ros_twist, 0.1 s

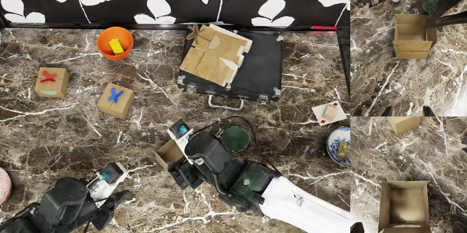R 251 -11 149, 52 46 -72, 67 -75 1, 87. L 165 139 152, 52 -56 -65, -74 -68 0, 29. Camera -1 -3 939, 40 2 -92, 1 -100 -2

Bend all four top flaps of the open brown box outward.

right_twist: {linear: {x: 0.042, y: 0.044, z: 0.022}, angular: {x: -0.47, y: 0.55, z: 0.00}}
right_gripper: {position: 0.080}
left_twist: {linear: {x: 0.000, y: 0.000, z: 0.000}, angular: {x: 0.00, y: 0.00, z: 0.00}}
left_gripper: {position: 0.030}
